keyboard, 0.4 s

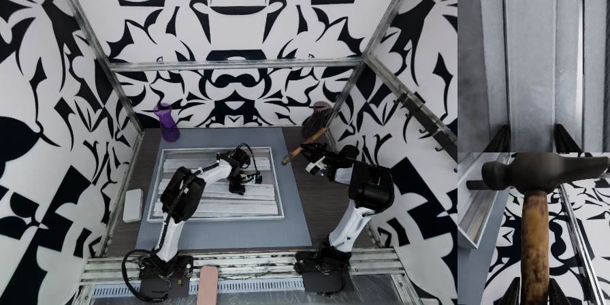R 340 700 545, -90 0 43, 1 -100 2, 25. L 66 858 419, 34 94 -2, -7 1 -100, 42. Camera 880, 0 80 60, 100 0 0

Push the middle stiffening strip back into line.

R> x25 L> a1 r3 w21 q3 j1 x12
